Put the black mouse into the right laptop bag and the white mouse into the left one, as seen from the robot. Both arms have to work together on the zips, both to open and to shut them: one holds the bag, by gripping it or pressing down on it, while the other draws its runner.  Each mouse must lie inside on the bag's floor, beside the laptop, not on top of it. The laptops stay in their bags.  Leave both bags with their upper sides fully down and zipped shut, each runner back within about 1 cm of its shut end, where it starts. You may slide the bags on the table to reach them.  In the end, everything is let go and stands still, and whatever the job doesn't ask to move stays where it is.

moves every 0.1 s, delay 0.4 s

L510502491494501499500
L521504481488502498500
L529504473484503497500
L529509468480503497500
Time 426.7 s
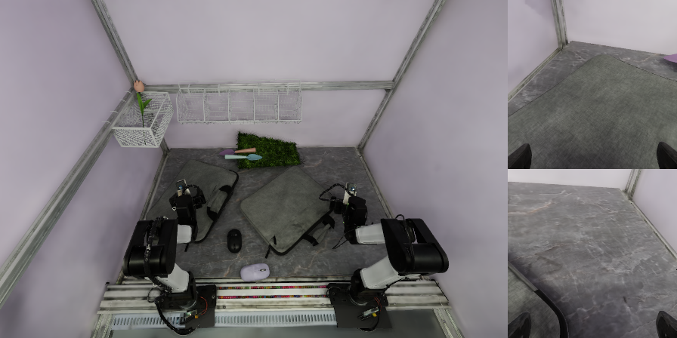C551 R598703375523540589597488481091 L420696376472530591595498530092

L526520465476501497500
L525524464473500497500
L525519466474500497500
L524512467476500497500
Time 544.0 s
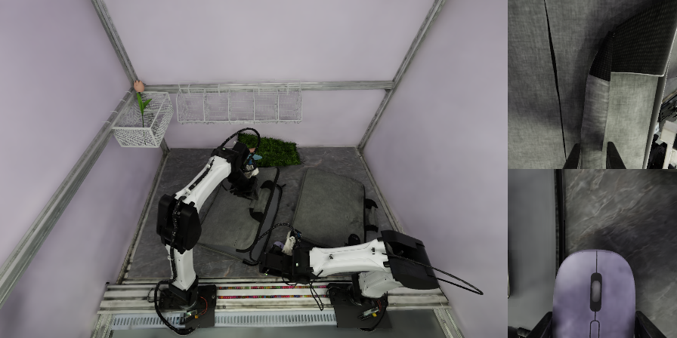C551 R517708312482584551586539466057 L495678356548587491583451473017

hold
hold
hold
R489500506
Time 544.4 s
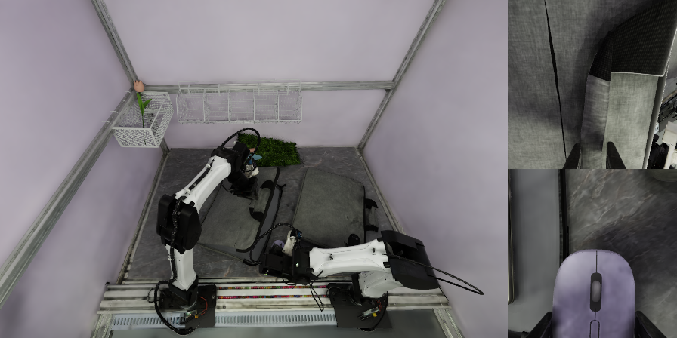C551 R517707313483582554585540466057 L496678356548587491583451473017

R478501512
R467501519
R462499521
R472497517
R475497513
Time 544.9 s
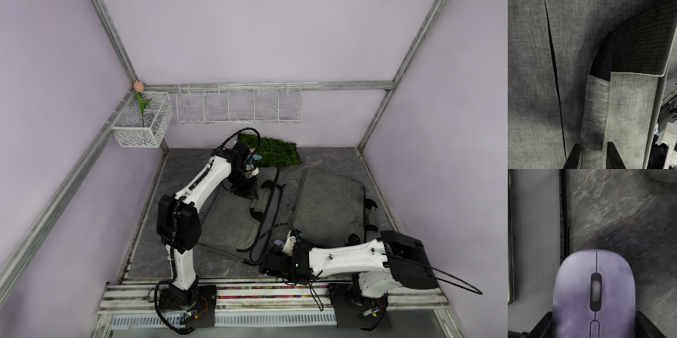C551 R517707313484582554585539466057 L496678356548587491583451473017

R478498511
R477500512
R480500511
R486500507
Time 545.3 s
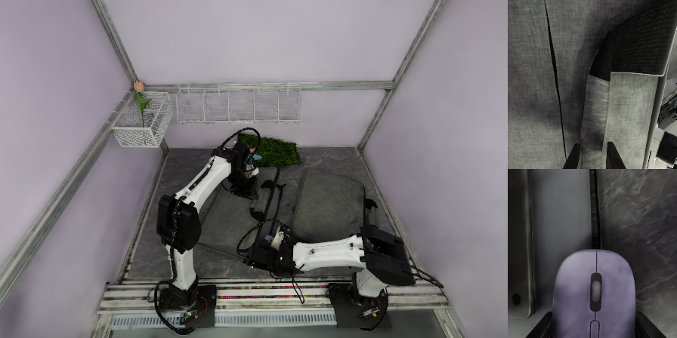C551 R508708318484582555585539466057 L496678356549587491583451473017

R488502505497498501490
R489504505497498501490
R489506505497498501490
R489507505498498501490
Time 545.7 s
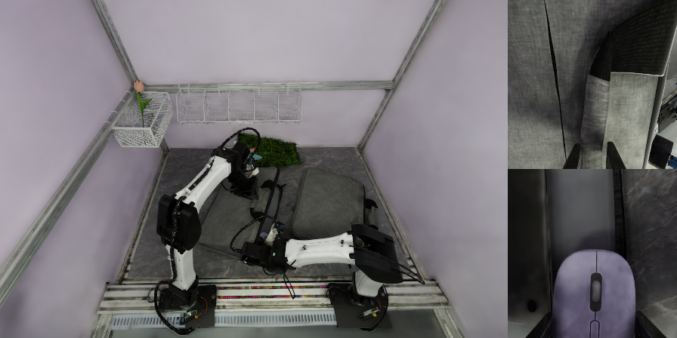C551 R503708321484582556585539466057 L496678356549587491583451473017

R488506505498498502490
R487505506498499503490
R488502505498499503490
R490500504498499503490
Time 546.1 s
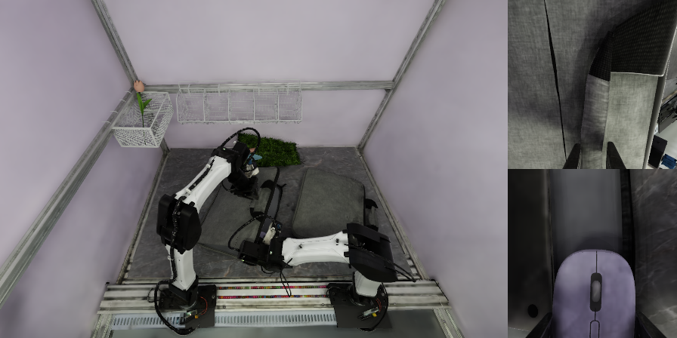C551 R501710322485582555586538466057 L496678356549587491583451473017

R492499503498498502490
R493500503498499502490
R493500503498499502490
R493500502498499502490
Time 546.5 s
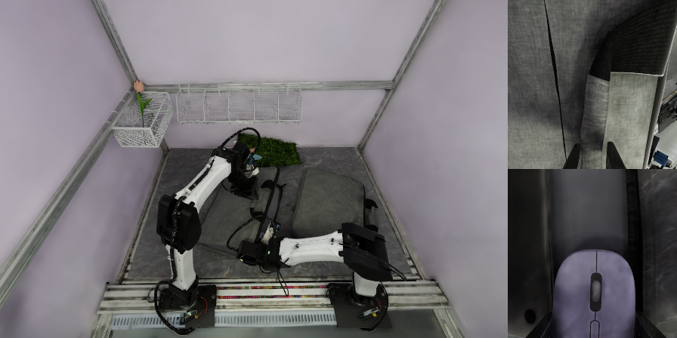C551 R500711323485582555586539466057 L496678356549587491583451473017

R494500502
R497501501
hold
hold
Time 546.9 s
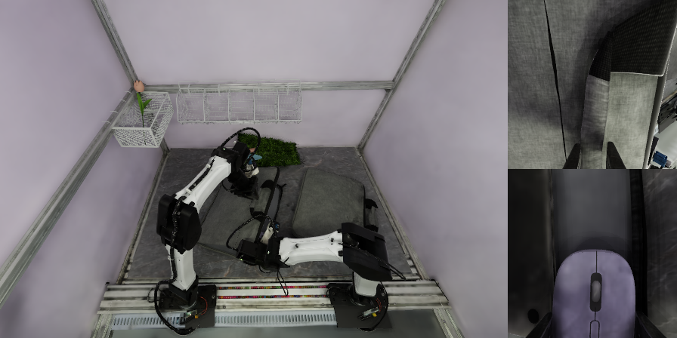C551 R499711323484582555585539466057 L496678356549587491583451473017

hold
R501501501
R501501501
hold
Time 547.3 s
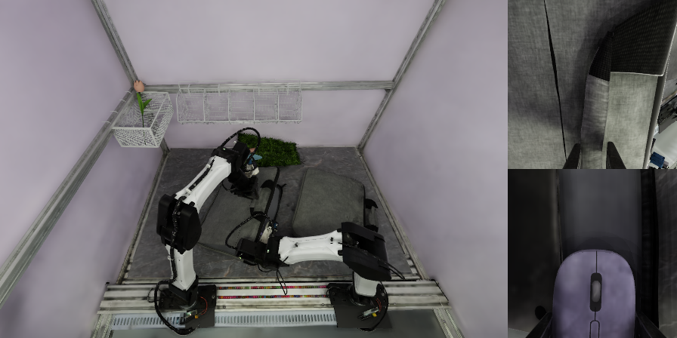C551 R498711323482582554585540467057 L496678356549587492583451473017

R502501501
R502501501
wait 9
R501501500500500499514
R501501500500500499513
R501501500500500499512
hold
hold
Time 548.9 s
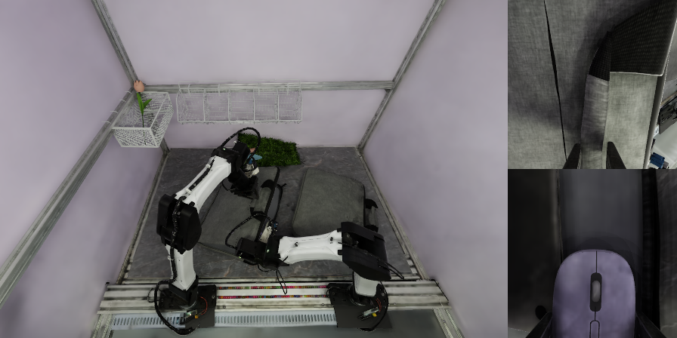C551 R498711324482582554585540466057 L496678356549587492583451473017

hold
hold
hold
hold
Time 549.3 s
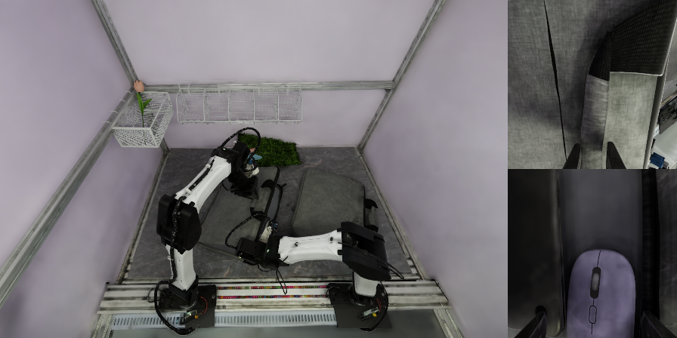C551 R497711324482582554585540466068 L496678356549587492583451472017

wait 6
R509494495
R518488489
R528488483
R535487478
R532484477501500504500
R526482476501500506500
R525484475501500506500 L505511498502500505490
R526486476501500506500 L511522496503500511490
R517488482501500506500 L513534494505499516490
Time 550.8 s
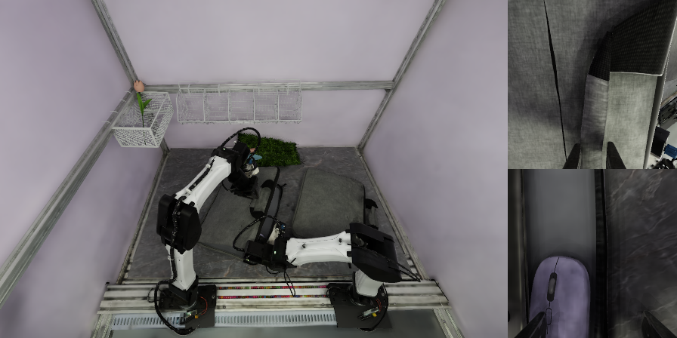C551 R508712321488584553587534465068 L496678356549587492583451472017

R508490489501501505500 L514541495505499518490
R499491494501501505500 L511546498506497519490
R497492495501500505500 L507547502507496520490
R496492495501500505500 L503539504505496516490
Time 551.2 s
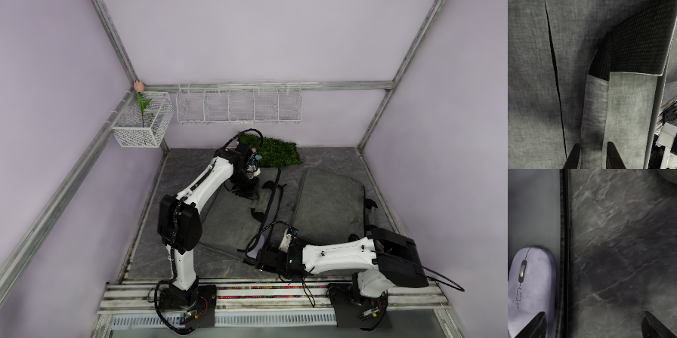C551 R517709315487584553587535466068 L497680355544589493585456471017

R496492494501500505500 L500537505505496515490
R497492495501500505500 L498535505505496514490
R498494498500500504500 L498537505505496515490
R500497500 L496531506504496512490
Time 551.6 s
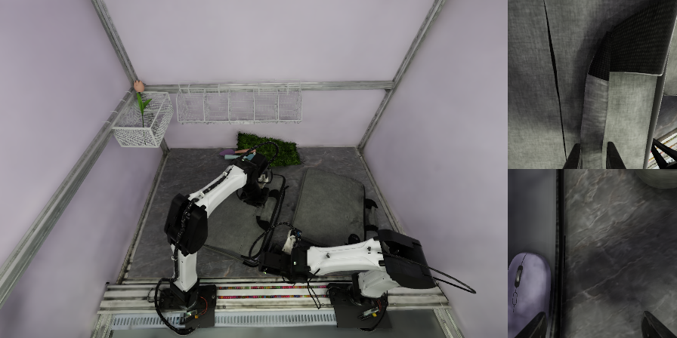C551 R519709314487584553587536465068 L502689353530595497590471467017

L495528506504496511490
L494526506504496511490
L494527506504496511490
L494527506504497511490
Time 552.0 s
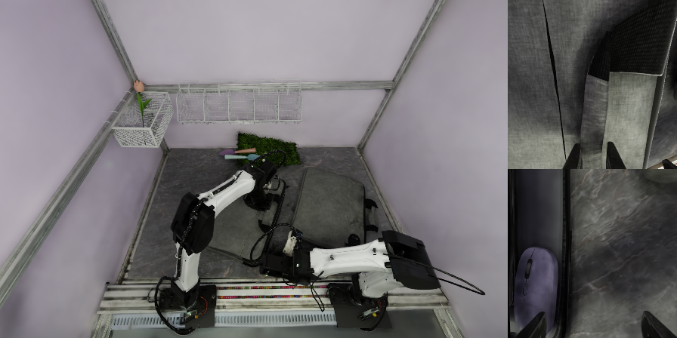C551 R518707312483583554585539466068 L504696352520598500592481466017

L493526506504496510490
L493525506504496510490
L493525506504496510490
L492522507504497509490
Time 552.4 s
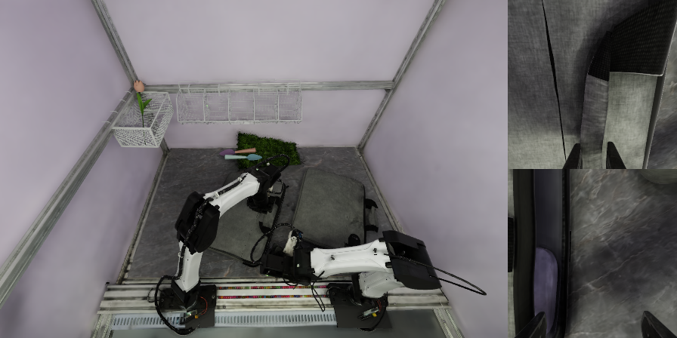C551 R518707312483583554585539466068 L505700352515599501593487465017

L492519507504497507490
L492516507504497506490
L491515507504497506490
L491514507503497506490
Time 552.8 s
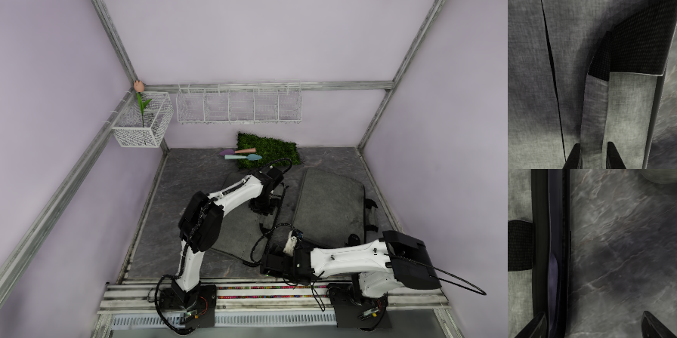C551 R518707312483583554585539466068 L505703352511599502593491465017

L491514507503497506490
L491512507503497506490
L492510506503497505490
L493506505502497504490
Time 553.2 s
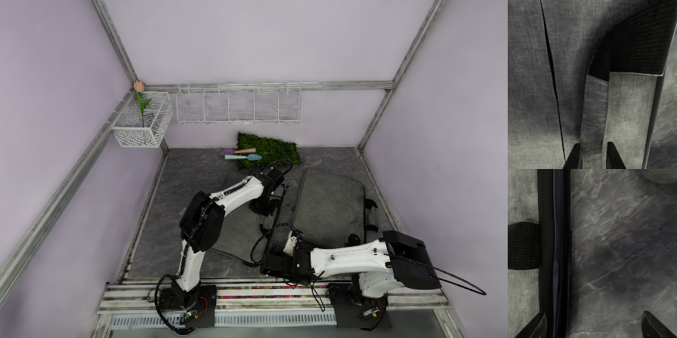C551 R518707312483583554585540466068 L505704352510599503593492465017

L494503504501498503490
L495501503
L496499502
L497498501
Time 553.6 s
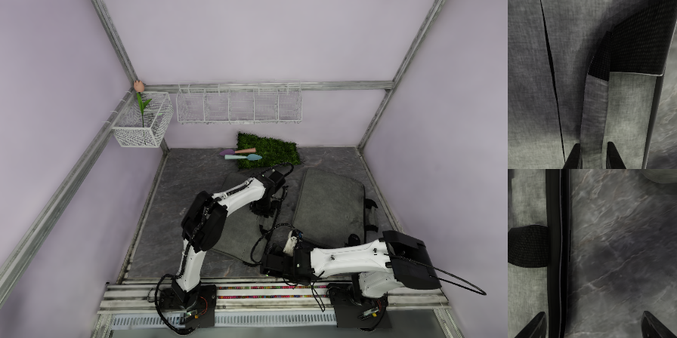C551 R518707312483583554585540466068 L505707352507600505594495466017

L497498501
L497498501
L498498500
L499498500
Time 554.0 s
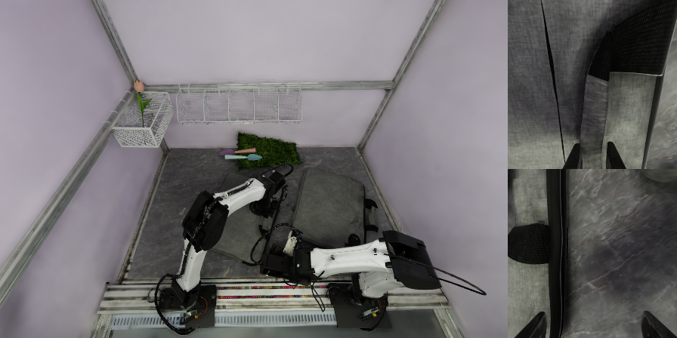C551 R518707312483583554585540466068 L504708353505600506594497466017

L500498500
L500498500
L500498500
L500498500
L500498500
L500498500
L500498500
L500498500
L500498500
R501490504501498499466 L500498500501500500540
R502480509501496499466 L501499500501500500540
R503479517503489497481 L501487499500500499540
R503481525504482496500 L506474496499501497534
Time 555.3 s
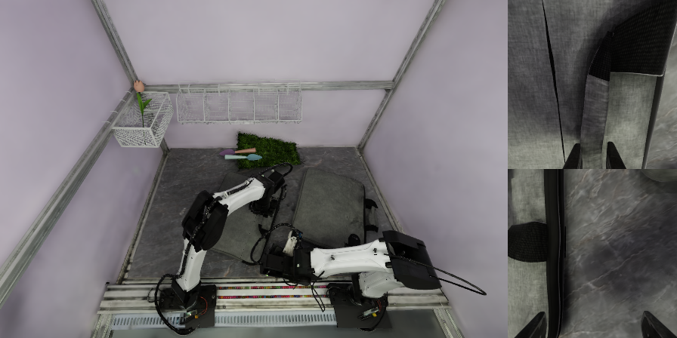C551 R518707312483583553585540466068 L504708353505600506594497467017

R503489530505476494500 L500469498498500497528
R503496532505472492500 L491469499498499497512
R501499532506470492500 L478480499496497498500
R497497532506468493500 L471486500496496498500
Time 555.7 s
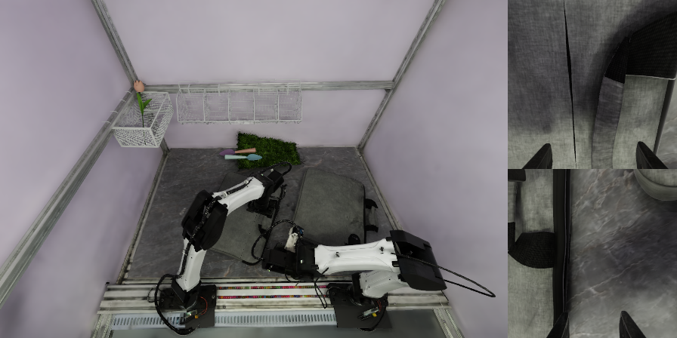C551 R520703315482582554587539470035 L502706355502600508595501468068

R495495532506467494500 L470490502496497497500
R494493533507466495500 L471494501496497497500
R494493533507466495500 L471498499495498497500
R494495532507466495500 L473501498495499497500
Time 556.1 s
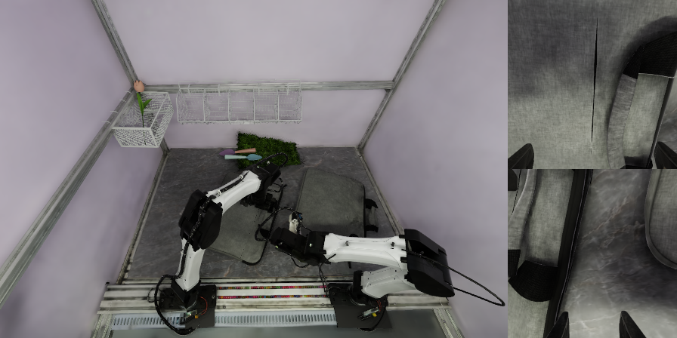C551 R524703326478583552594531490035 L497699358501600507596501473088

R493495532507466495500 L476508497495499497500
R492496533507466496500 L479514497496499496500
R490492536508465497500 L491511495497501495500
R489489538508465497500 L503505495499503494500
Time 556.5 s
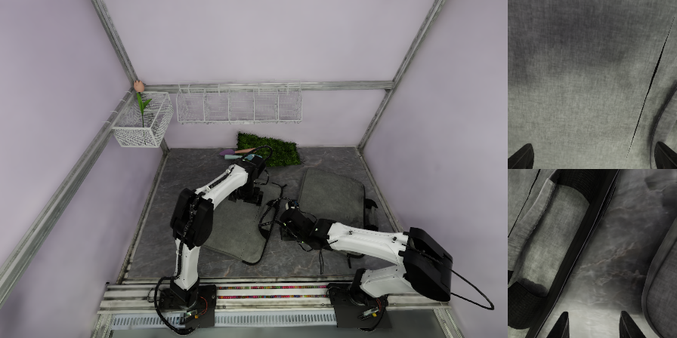C551 R527703337471583547596524516035 L485698362499600506598502481088

R489488537509466497500 L512499496500504493500
R490490535509466497500 L513498495500504494500
R493494530508467496500 L513498494500504494500
R495496527507467495500 L513498494500504494500
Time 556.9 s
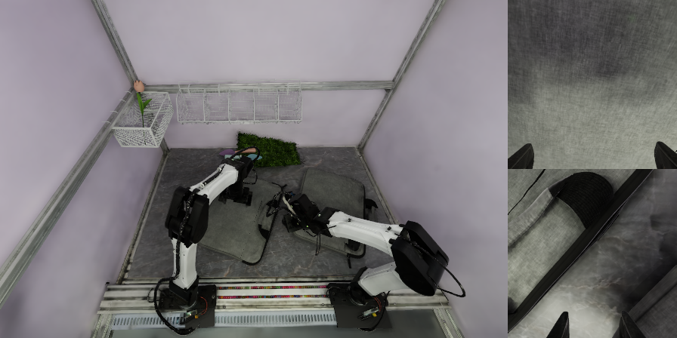C551 R530705347466585540589516542035 L475702363496600502599504486088

R496496526507467494500 L511498494500503495500
R497496526507468494500 L509499496499502496500
R497497526507468494500 L505500498
R498498525506468494500 L502501499
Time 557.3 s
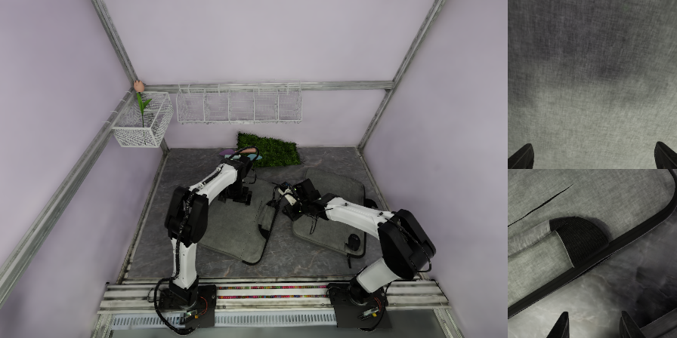C551 R530704359459584535575508566035 L475702363497600503599503485088

R499499524506468494500
R500499523506469494500
R501500522505469494500
R501501522505469494500
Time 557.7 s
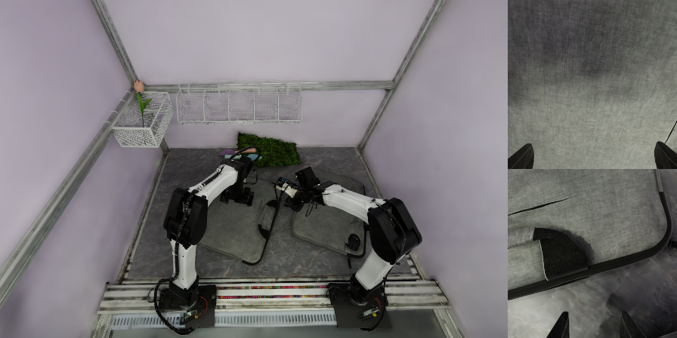C551 R532703369457586529554498584035 L477701362502600502599499483088

R502502522504470494500
R503503521504470494500
R503503520503470494500
R503504520503470494500
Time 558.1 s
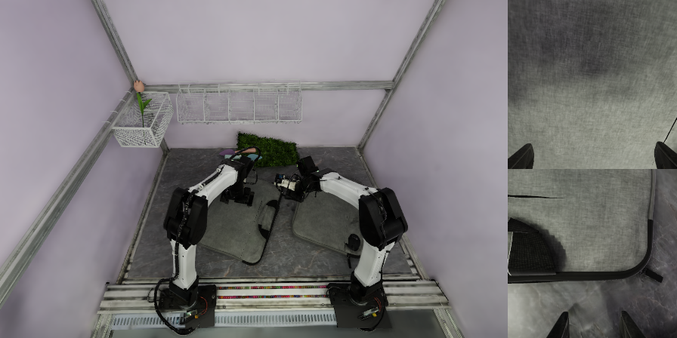C551 R533703378457587523528488595035 L478701362502600502599498483088

R501505509500478496500
R502506506499479497500
R502506505499481497500
R501504510500482498500
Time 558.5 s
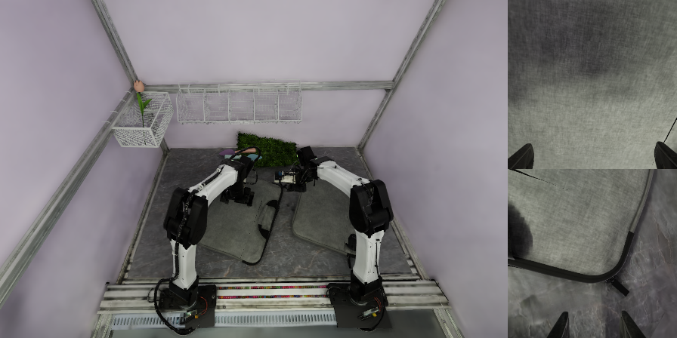C551 R535702388459589518501480598035 L478701362502600502599498483088

R501505505499487499500
R501505502498488499500
R500505502497489499500
R500505505498490499500
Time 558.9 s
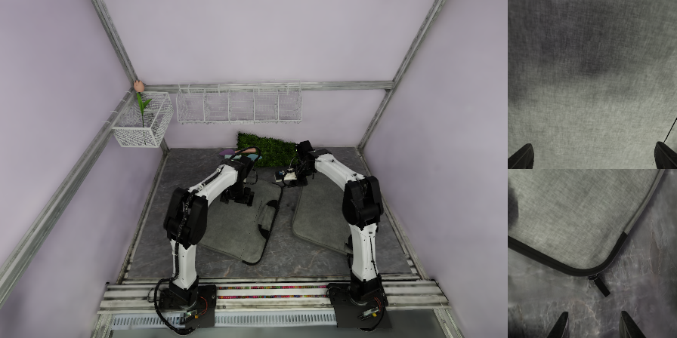C551 R536702394461591514480477595035 L478701362502600502599498483088

R501507505498490499500
R502508503497491499500
R503507504498491499500
R502507501497493499500
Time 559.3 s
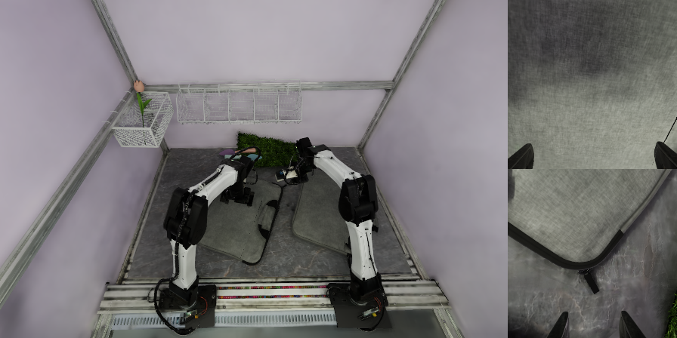C551 R536702397462592512469475592035 L478701362502600502599498483088

R502507498497496500500
R501507497496498500500
R500507497496499501500
R500507498496499501500
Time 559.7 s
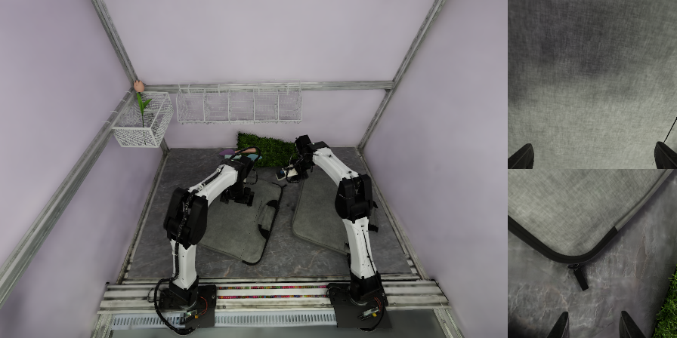C551 R537702400463592511461474588035 L478701362502600502599498483088

R500507499497500501500
R500506499497500501500
R499503498
R498501498
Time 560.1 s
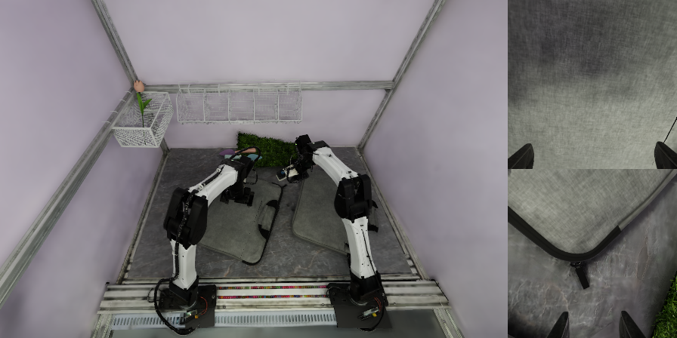C551 R537702399463592509458475587035 L478701362502600502599498483088

R498499499
R498498500
R499498500
hold
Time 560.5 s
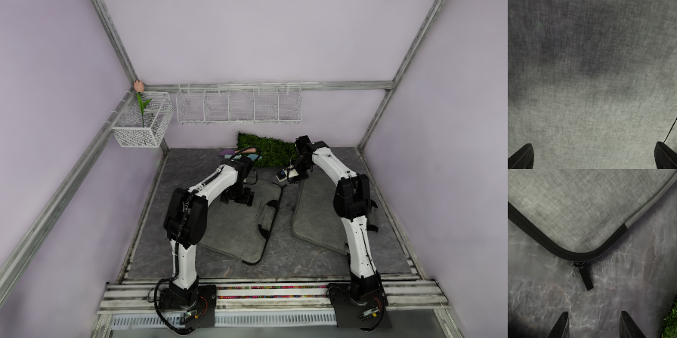C551 R538704399464593507458477588035 L478701362502600502599498483088

hold
hold
R495509503 L500511500
R491519505 L500522500
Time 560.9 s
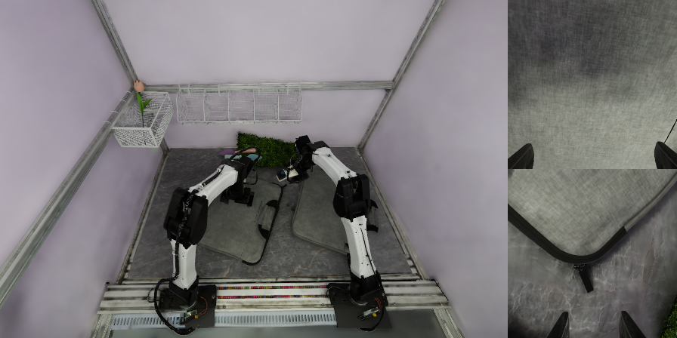C551 R537704399462592506458477588035 L478701362502600502599498483088

R491528505 L498531496498500501500
R493532505 L496536492495500503500
R496531502 L496533491494500503500
R496528502 L496528491494500503500
R496524502 L494533487491500504500
R496517502 L494533487491500504500
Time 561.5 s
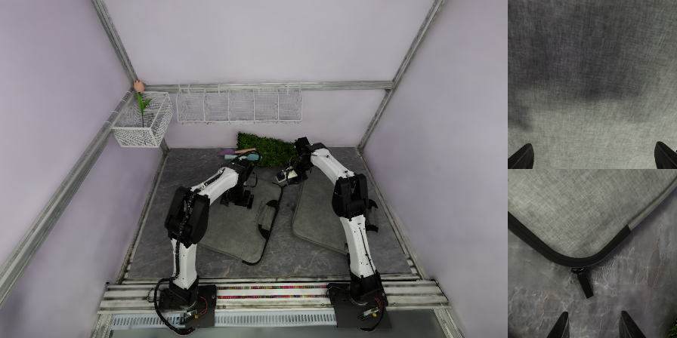C551 R537708400462593506458477588035 L477707361501600499599499483088

R496512500 L493536485490500505500
R497508499 L492539483489500506500
R497507498 L492541482489501506500
R497506497 L491544481488501506500
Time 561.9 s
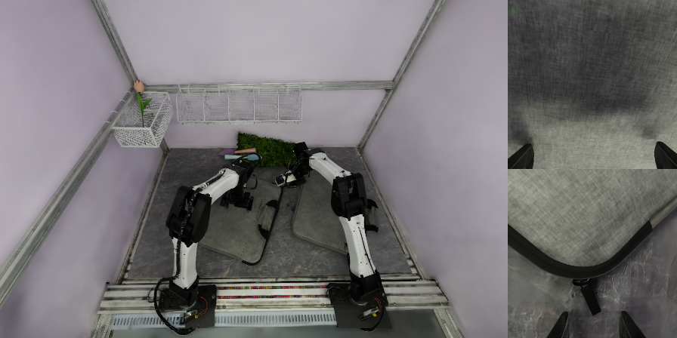C551 R537715400463593506458477588035 L477708360501600498599499483088

R497506497 L490546479487501507500
R497505497 L489548478486500507500
R497504498 L489550477486500508500
R498504498 L489549477486500508500
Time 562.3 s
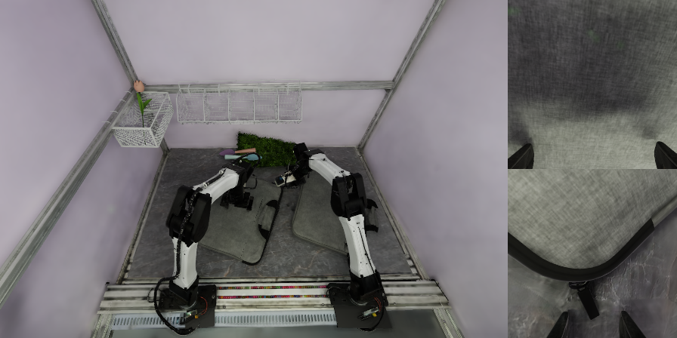C551 R536717401462592507458476588035 L477708360501600498599499484088

R498504498 L489547478487501507500
R498504497 L489545478487501507500
R498504498 L490545478487501507500
R498504498 L490545478487500507500
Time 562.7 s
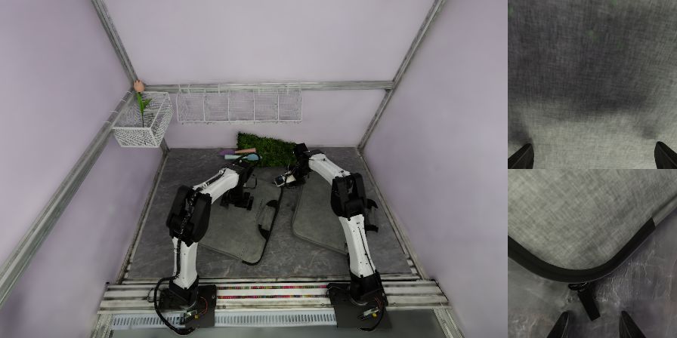C551 R536717401462592507459477588035 L477708360501600497599499484088

R498504497 L490545478487500507500
R498504498 L489546478487501507500
R498504498 L489546478487501507500
R495500497499499499495 L489545478487501507500
R492496496499499499495 L490545478487500507500
R493496497500499499492 L490545478487500507500
R497495499500500499492 L489545478487501507500
R503498502500500499492 L489546478488501507500
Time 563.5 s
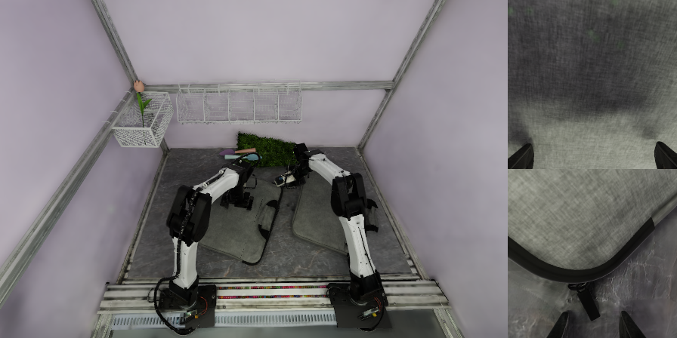C551 R536717401462592507460477588034 L477708360501600497599499484088

R504501503500501500492 L490545478488501507500
R504501504501501500492 L490546478488500507500
R503500504501501500492 L490546479488500507500
R503500505501501500493 L490546479488501507500
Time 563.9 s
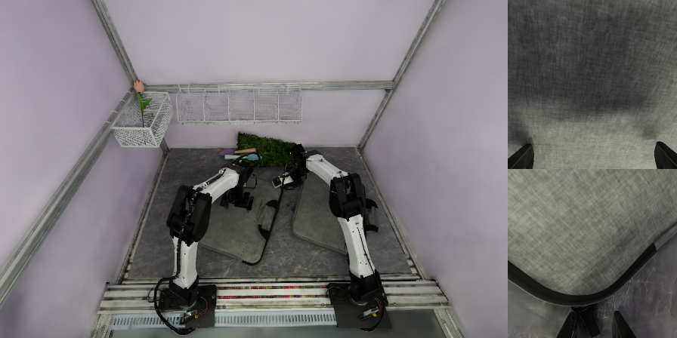C551 R533717399462592506458477588024 L477708360501600497599499484088

R503500505502501500494 L490546479488501507500
R503499506502501500494 L490546479488501507500
R503499506502500500495 L490546479488501507500
R503499505502500500495 L490546479488500507500
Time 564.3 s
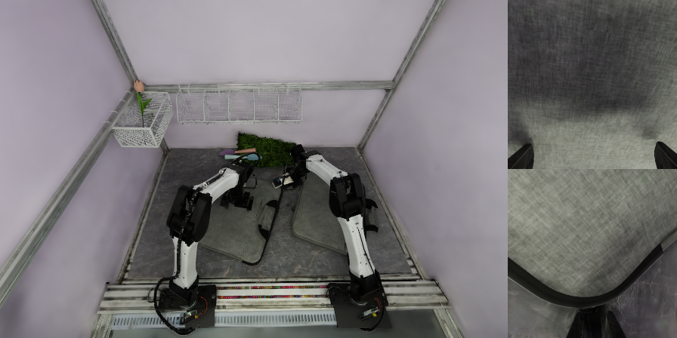C551 R533717398462593505458479588014 L477708360501600497599499484088

R503499505502500500506 L490546479487500507500
R502499505 L490546479487501507500
R501499504 L490546478487501507500
R500499504 L490545478488501507500
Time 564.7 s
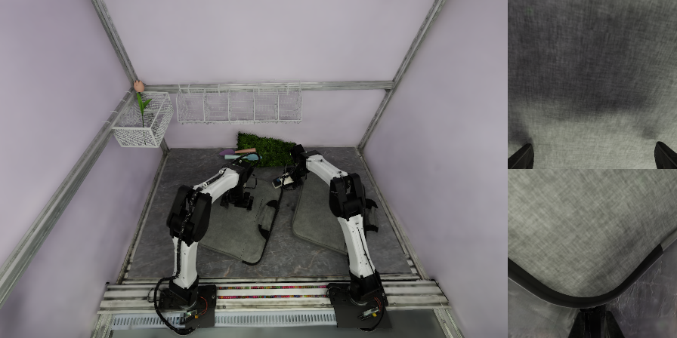C551 R533717398462593505458479588013 L477708360501600497599499484088

R500499504 L489545478488500507500
R500499504 L489546478488500507500
R500499503 L490546479487501507500
R500499503 L490546479487501507500
R500499503 L490546478488501507500
R500499503 L490545478488500507500
R500499503 L490546478488500507500
R500499503 L490546479487501507500
R500499503 L490546479488501507500
R500499503 L490546479488501507500
R500499503 L489546478488500507500
R500499503 L490546479488500507500
R500499502 L490546479488501507500
R500499502 L490546479487501507500
R500500502 L490546479488501507500
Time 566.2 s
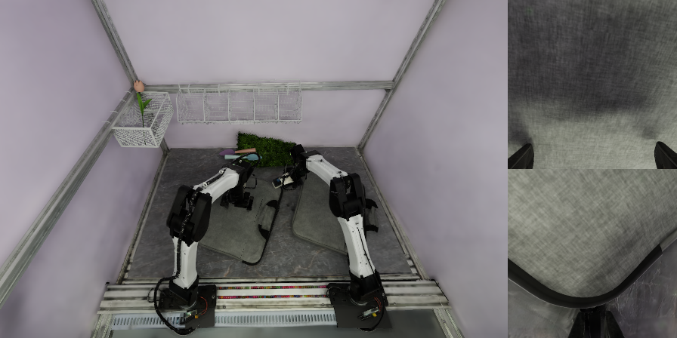C551 R533717399462592505458478588013 L477708360501600497599499484088

R505498492500508499490 L490546478488500507500
R510496481500515499490 L489546478488500507500
R511496470499521499490 L490546479488501507500
R510496461497524498490 L490546479487501507500
R506496460495527497490 L490546479488501507500
R503496459493529497490 L490546478488500507500
R499496458492529496490 L489546478488500507500
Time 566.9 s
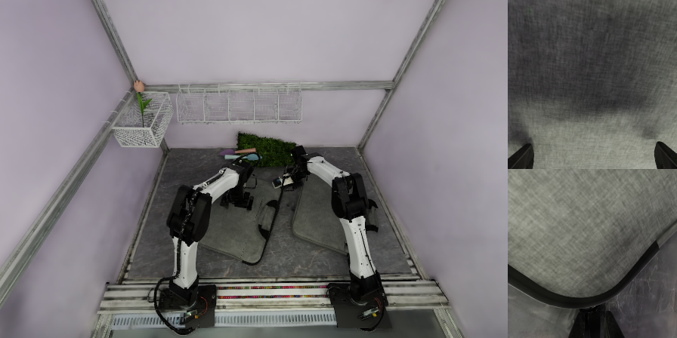C551 R534717397461592510464475590013 L477708360501600497599499484088

R496496454490528496490 L490546479488501507500
R493496447488525497490 L490547479487501507500
R491496441486522498490 L490547479487501507500
R490496436484519499490 L490546479488500507500
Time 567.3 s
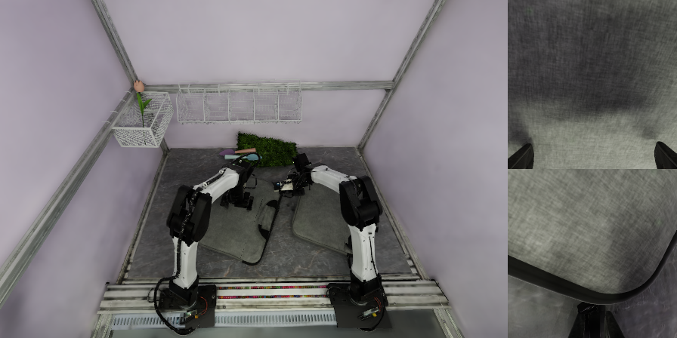C551 R536717390465592520487474596013 L477708360501600497599499484088

R489497434483518499490 L489545478488500507500
R488497431483517500490 L490545478488501507500
R488497429482517501490 L490546479488501507500
R488497427482517503490 L490546479487501507500
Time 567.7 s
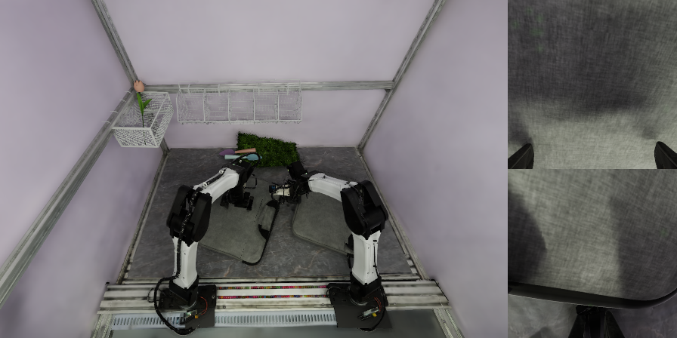C551 R533717380473593523508478597013 L477708360501600497599499484088

R488497426481517504490 L490546479488501507500
R488497425481516505490 L490546478488500507500
R487497424481516505490 L490546478488500507500
R486497424483515505490 L490546479488501507500
